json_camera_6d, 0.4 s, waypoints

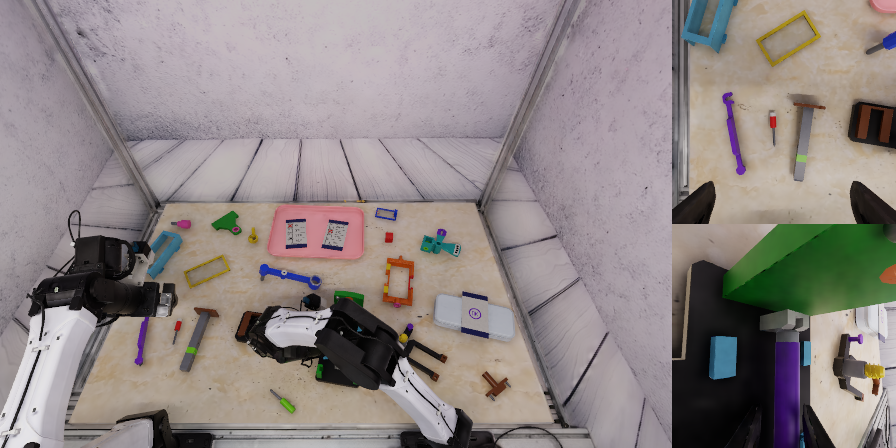R 12 289 891, 68 11 72, 70 -38 -60, 26. L -400 166 762, 0 25 97, 100 0 0, 90. Camera 892, 0 -66 -75
{"right": {"position": [0.012, 0.289, 0.891], "rotation": [-0.208, -0.917, 0.341, 0.699, -0.383, -0.604], "gripper": 0.026}, "left": {"position": [-0.400, 0.166, 0.762], "rotation": [0.000, -0.968, 0.253, 1.000, 0.001, 0.003], "gripper": 0.090}}

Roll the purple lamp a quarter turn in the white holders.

{"right": {"position": [-0.001, 0.290, 0.870], "rotation": [-0.198, -0.909, 0.368, 0.690, -0.396, -0.606], "gripper": 0.026}, "left": {"position": [-0.399, 0.166, 0.762], "rotation": [-0.001, -0.967, 0.253, 1.000, 0.000, 0.003], "gripper": 0.090}}
